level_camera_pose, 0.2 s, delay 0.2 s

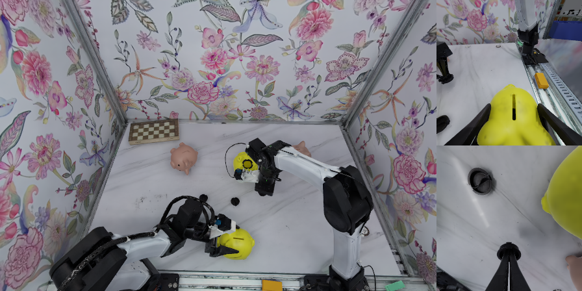R 161 820 448, 0 100 0, 28 0 96, 1. L 44 788 257, 93 35 -9, -9 -1 -100, 73. Camera 884, -1 77 64, 100 1 0
R540705362500600500528500596001 L511697314593535491491499400073

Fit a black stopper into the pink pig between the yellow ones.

R540705362500600500528500596000 L511697314593535491491499400032
